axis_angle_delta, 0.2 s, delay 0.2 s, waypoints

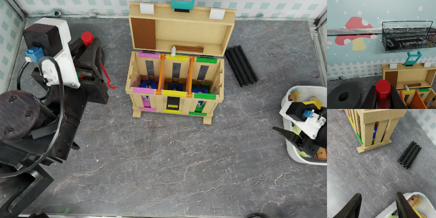R 295 -294 171, 52 51 -69, 82 -51 24, 53. L 348 137 397, 98 -16 -8, -16 -99 2, 17. Camera 122 1 729, 33 2 -94, 3 -100 -1

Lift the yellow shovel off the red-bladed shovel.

right position: 1.1 -3.0 -1.6; rotation: -0.80 0.17 0.57 15.3; gripper: 4.2
left position: -2.2 4.6 -4.5; rotation: 0.71 0.67 0.22 2.8; gripper: 0.0
